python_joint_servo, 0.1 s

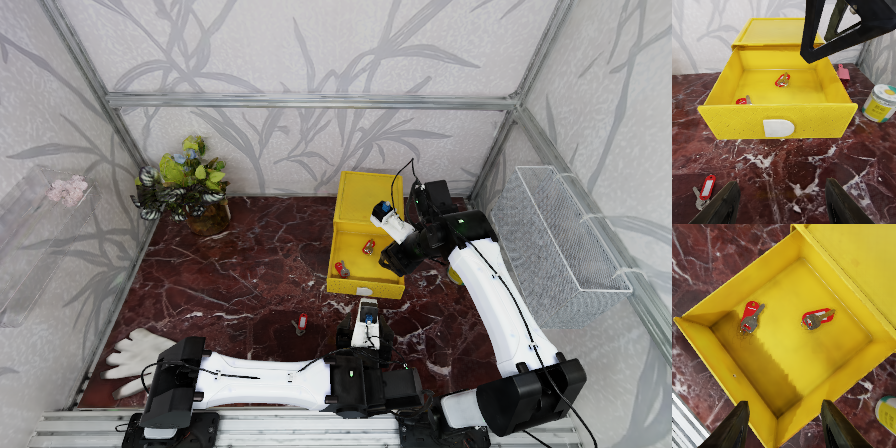R joints 14 82 89 -71 -16 -29, 308 -187 272, 35 37 -86, 71 -70 -1, 55. L joints -87 114 95 -48 -68 -66, 175 -122 222, 93 -11 -36, -12 -99 1, 64. Camera -108 -49 898, 63 -1 -78, 0 -100 1
right.servo_j([0.241, 1.433, 1.556, -1.241, -0.284, -0.504])
right.gripper.move(0.055)
left.servo_j([-1.521, 1.994, 1.665, -0.832, -1.182, -1.145])
left.gripper.move(0.064)

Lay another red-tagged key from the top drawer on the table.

right.gripper.move(0.056)
left.servo_j([-1.512, 2.000, 1.668, -0.846, -1.190, -1.135])
left.gripper.move(0.065)
